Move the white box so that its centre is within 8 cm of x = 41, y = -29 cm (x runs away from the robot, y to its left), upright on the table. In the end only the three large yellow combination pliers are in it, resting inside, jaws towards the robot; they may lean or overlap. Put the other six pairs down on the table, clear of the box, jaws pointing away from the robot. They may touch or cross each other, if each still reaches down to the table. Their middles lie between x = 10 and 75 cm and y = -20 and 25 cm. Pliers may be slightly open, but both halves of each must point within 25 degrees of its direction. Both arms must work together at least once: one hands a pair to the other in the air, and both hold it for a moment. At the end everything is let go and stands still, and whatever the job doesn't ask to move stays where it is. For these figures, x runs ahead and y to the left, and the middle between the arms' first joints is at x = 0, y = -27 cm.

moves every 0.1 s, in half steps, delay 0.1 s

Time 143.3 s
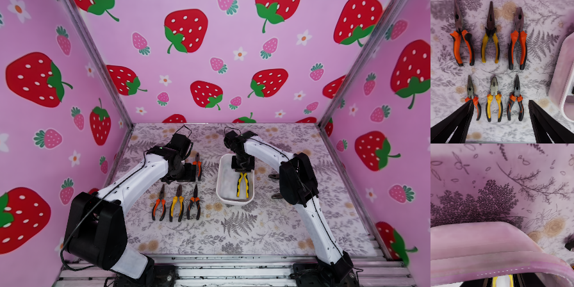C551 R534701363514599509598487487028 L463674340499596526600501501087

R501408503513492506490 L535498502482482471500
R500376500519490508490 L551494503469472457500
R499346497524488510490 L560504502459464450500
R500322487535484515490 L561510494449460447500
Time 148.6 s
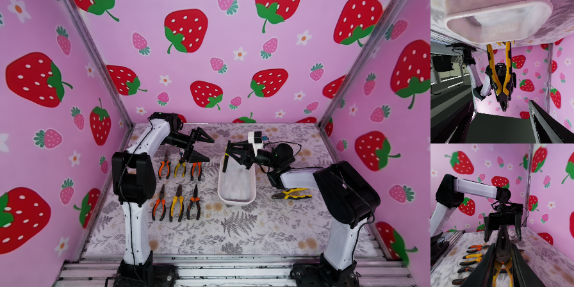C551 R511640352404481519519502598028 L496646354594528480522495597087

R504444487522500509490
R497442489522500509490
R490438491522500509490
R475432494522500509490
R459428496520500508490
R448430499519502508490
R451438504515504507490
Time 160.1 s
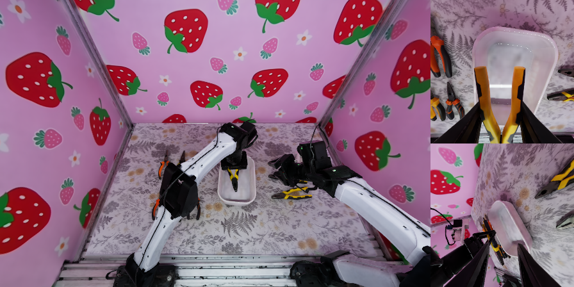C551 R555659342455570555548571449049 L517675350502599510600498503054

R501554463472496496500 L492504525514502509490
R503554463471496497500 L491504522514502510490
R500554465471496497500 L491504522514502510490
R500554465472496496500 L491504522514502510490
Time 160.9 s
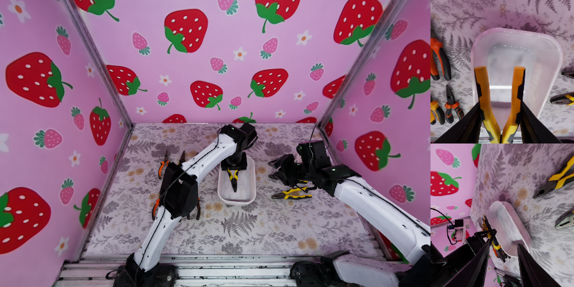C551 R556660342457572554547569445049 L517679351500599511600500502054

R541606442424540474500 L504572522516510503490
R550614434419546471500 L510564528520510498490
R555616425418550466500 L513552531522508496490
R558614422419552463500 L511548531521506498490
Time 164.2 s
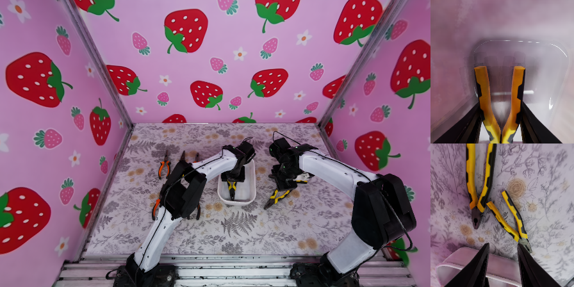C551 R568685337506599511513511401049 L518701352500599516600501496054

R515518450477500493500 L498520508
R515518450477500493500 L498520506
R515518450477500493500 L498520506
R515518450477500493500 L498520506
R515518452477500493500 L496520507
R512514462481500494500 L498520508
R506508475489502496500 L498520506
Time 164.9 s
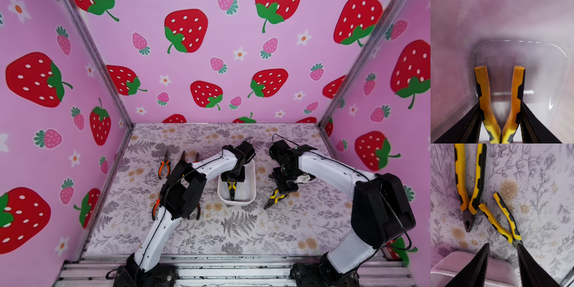C551 R569686334509599505513504401049 L518701352500599516600501496054

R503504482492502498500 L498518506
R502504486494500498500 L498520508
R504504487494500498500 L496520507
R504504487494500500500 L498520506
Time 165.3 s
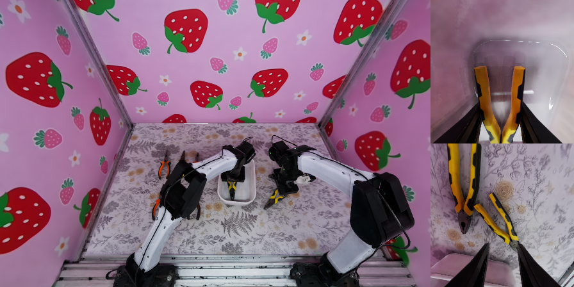C551 R569687333509600504513503401049 L518701352500599516600501496054

R498504485494492498500 L498516506502500501514
R491506481494484498500 L499514504502500501512
R477510472492464498500 L497508501502500501510
R464514466492446498500 L494500494
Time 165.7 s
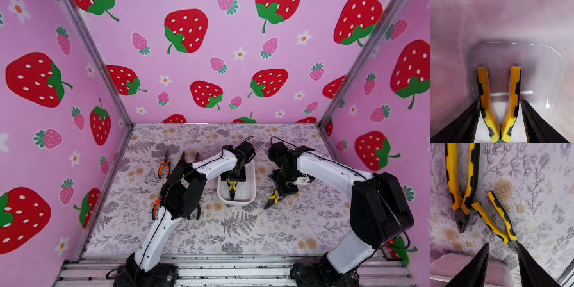C551 R568688331510599503517501401049 L518701352501598518600500495065

R456514466494434498500 L492468493
R453512469496428499500 L492434493
R460508475498434499500 L487402494
R466504481500440500500 L489374496
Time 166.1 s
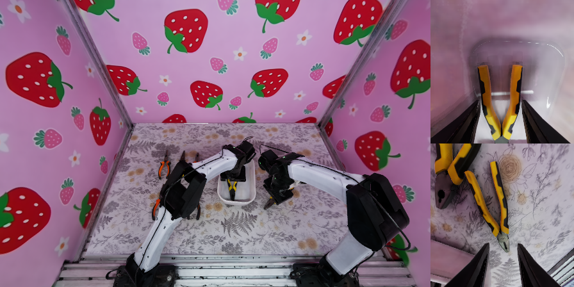C551 R562691325511599501542496409049 L518700352500599517600501495065

R480502492501460503500 L472372496
R492502500501476503500 L451380489503498503500
R499510504503488503500 L419406485503496505500
R501520504504492501500 L397426489503496505500
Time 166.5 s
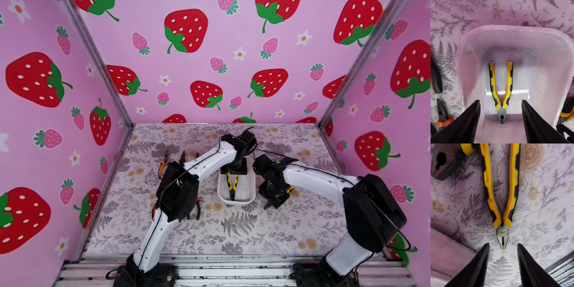C551 R557693322510599502562495422049 L517683352502598519600499495065

R503530503 L366452492505494506500
R503534505 L354468499507496504500
R502540507 L352476504510498501500
R502542507 L358476513515500498500
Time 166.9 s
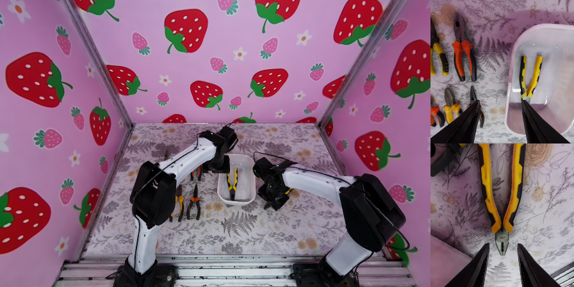C551 R558697322510599503564496423049 L496678349498599517600502499065

R501534509 L364474514518500497500
R503526509 L368476514518502497500
R501514509 L395476514516504496500
R502512507 L421480513513506498500
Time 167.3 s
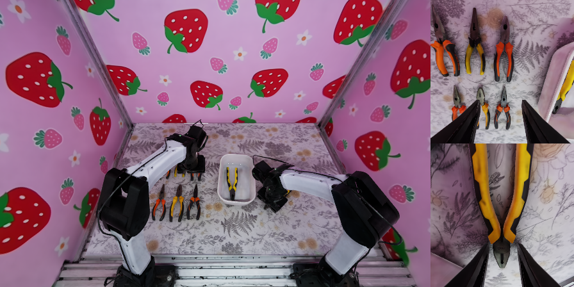C551 R558701322510599502564495423049 L471677350497598521600502504065

R503512505 L462482509511508497500
R505512506 L488486505507508498500
R503512505 L501486503507506498500
R503512505 L501484503505502497500
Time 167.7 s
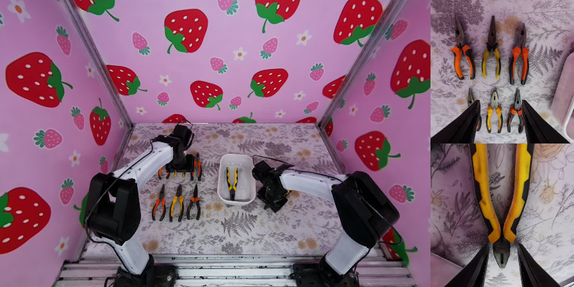C551 R558701322510599503564495424049 L463676351497597524600503503065

R503512505 L502486501
R503512505 L501486498
R503512505 L500486500
R503512505 L500486500
R503512505 L500486500
R503512505 L500486500
R503512505 L500486500
R503512505 L500486500
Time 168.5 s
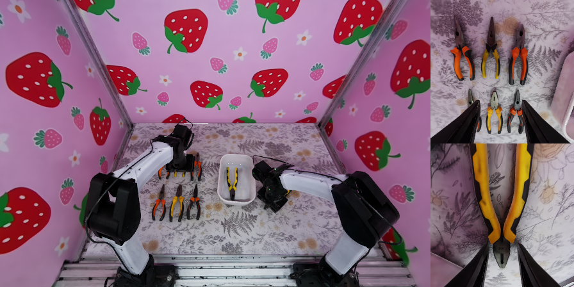C551 R558701322510599503564495424049 L463676352498597525600502502065

R503512505 L500488500
R503512505 L501494498
R503512505
R503512505
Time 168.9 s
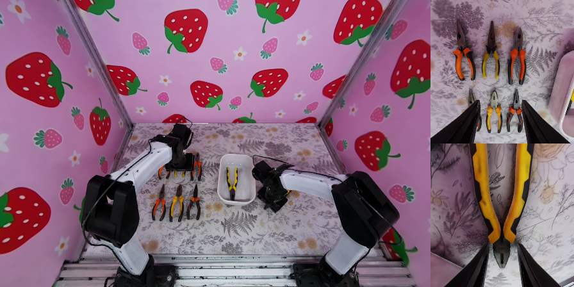C551 R558701322510599503564495424049 L463674352498596526600501502065

R505512506
R505512506500498500460
R503512505500498500460
R504510499498498499470
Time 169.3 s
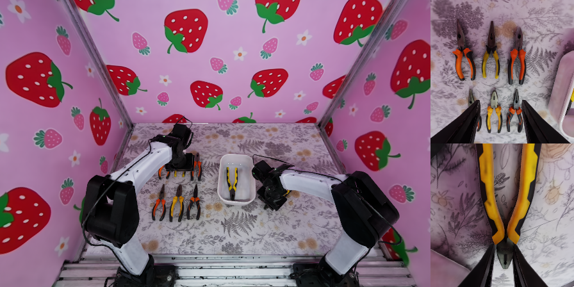C551 R557702323509600504564498424027 L463674352498596526600501502065

R507510498498498499478
R507510498498498499478
R507510498498498499478
R507510498
R507510498
R505476497
R506442495498496499490
R504404495498494499490
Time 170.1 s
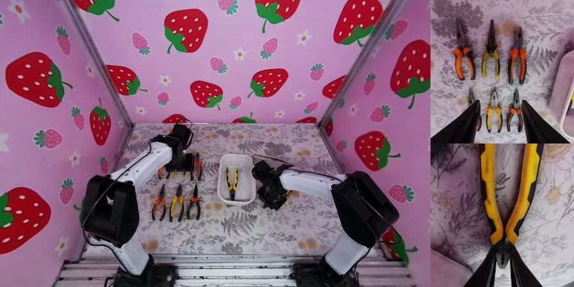C551 R557702323509599504565497424023 L463674351498597526600501502065

R500370500500492500490
R484358512506484502490
R478366510506476502490
R465396506503460499490
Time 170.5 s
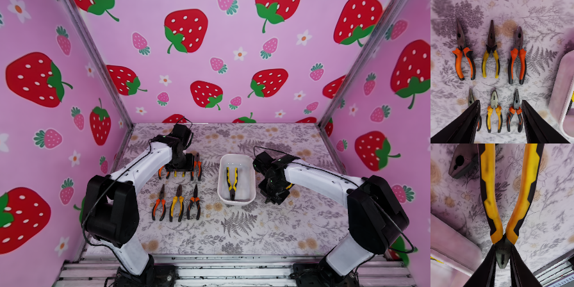C551 R556687324509600504568497426023 L463674351498597526600501502065

R453416504503448497490
R435436515503436497490
R421456526506426495490
R414468534506420495490
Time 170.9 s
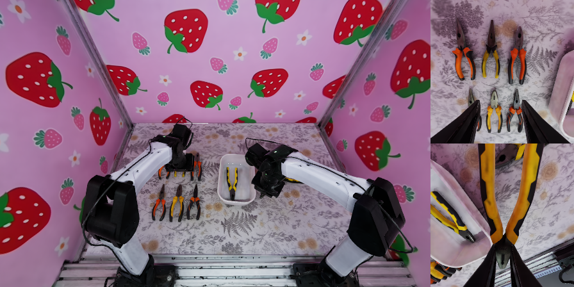C551 R546677325506600507584498446023 L463675351498597526600501502065

R411470537508418496490
R426466538509428499490
R439466534510440501490
R468468522508460500490
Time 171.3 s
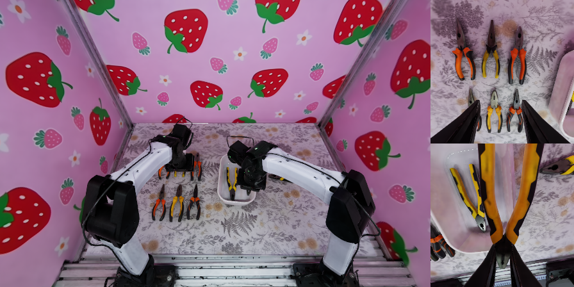C551 R532676330504600509598498481023 L463675351498597526600501502065

R485470516508478500490
R492472512508488500490
R494472513508494500490
R491472514510496503490
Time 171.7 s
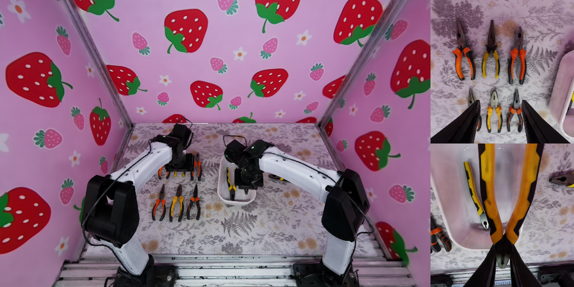C551 R531676330504600509600497493023 L463675351498597526600501502065

R491472516510496503490
R491472516510496503490
R491472516510498503490
R491472516511498504490
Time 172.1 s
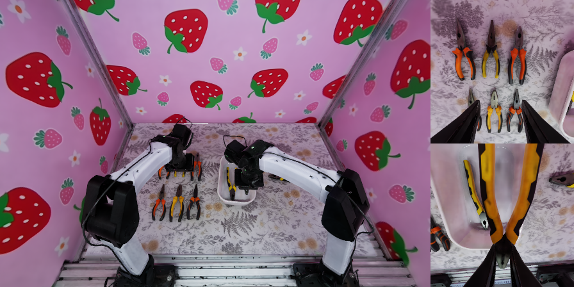C551 R531676330504600509600496494023 L463675351498597526600501502065

R490472518511498504490
R490472518511498504490
R490474518511498504490
R490472518511498504490
R491474516511498504490
R488472517511498505490
R488474517511498505490
R488474517511498505490
R488474517511498505490
R488474517511498505490
R488474517511498505490
R491474516509498505490
R491476514510500503490
R496484507506500502490
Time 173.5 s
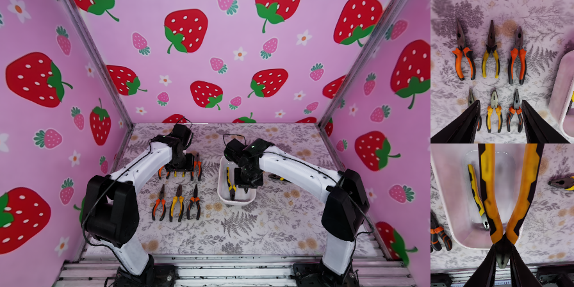C551 R530674331504599511600497494023 L463675351498597526600501502065

R499488504
R499490502
R499490502
R499500502
R499510502
R501538503
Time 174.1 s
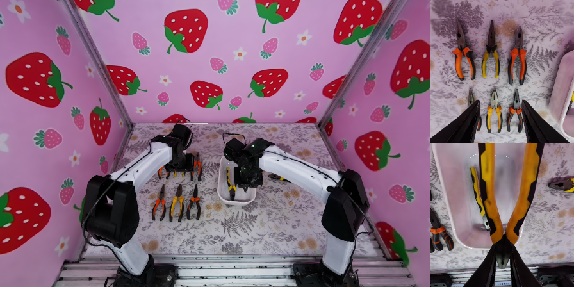C551 R530674331503599512600497495023 L463675351498597526600501502065

R503564499
R505582497
R499588502
R496586507
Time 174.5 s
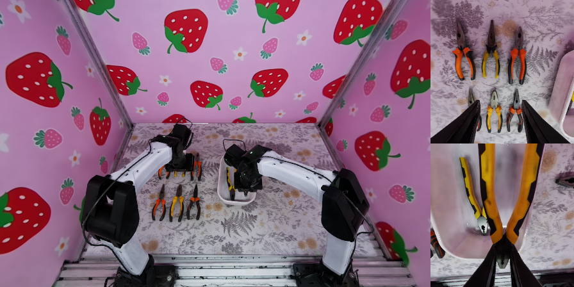C551 R531683330504599511600496495023 L463675351498597526600501502065

R493586510
R495576509
R496566507
R498554506
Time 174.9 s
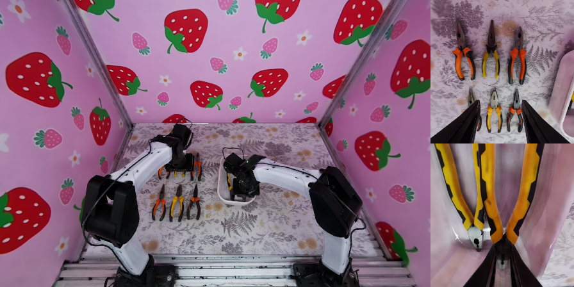C551 R530695331504599511600497494023 L463675351498597526600501502065

R499548504
R501540503
R502534501
R505528497
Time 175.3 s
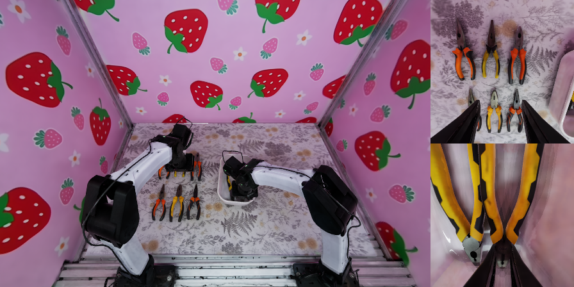C551 R530700332503599514600498494023 L463675351498597526600501502065

R506526494
R507526492
R507524492
R507524490
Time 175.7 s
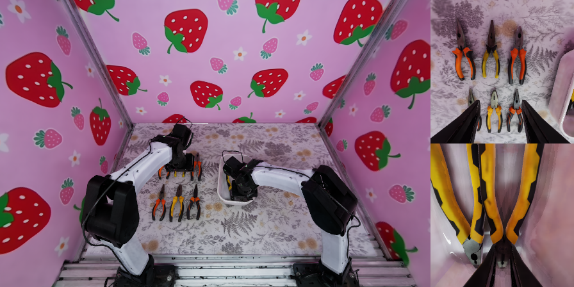C551 R529700332502599515600498494023 L463675351498597526600501502065

R507524490
R507524490
R507524490
R507524490
R507522490
R510520488492500498490
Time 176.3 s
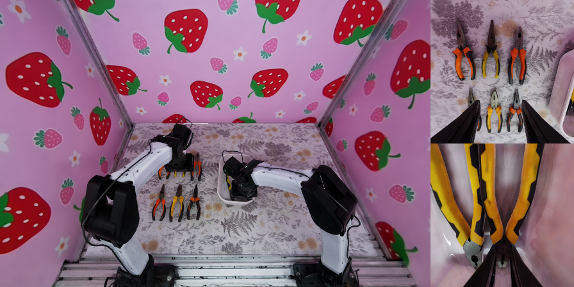C551 R529701333502599516600499494023 L463675351498597526600501502065

R509516486492500498490
R509514484492500498490
R509514484492500498490
R509514484492500498490
R508512488492500498514
R507510490492500498512
